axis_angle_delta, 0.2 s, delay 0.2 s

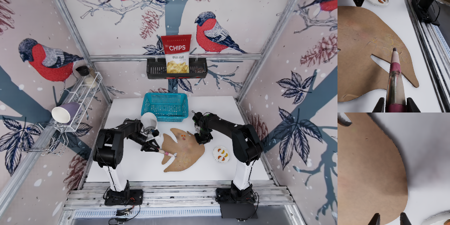R 304 -165 45, -7 -3 -100, 23 -97 2, 21. L 243 129 103, -29 -80 -52, -94 12 33, 24. Camera -118 60 891, 63 -1 -77, -1 -100 0

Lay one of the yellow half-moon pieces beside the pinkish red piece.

right position: -2.3 -7.8 1.0; rotation: 0.02 -0.10 -0.99 30.4
left position: 0.0 0.0 0.0; rotation: 0.88 -0.44 0.21 0.1; gripper: 0.0
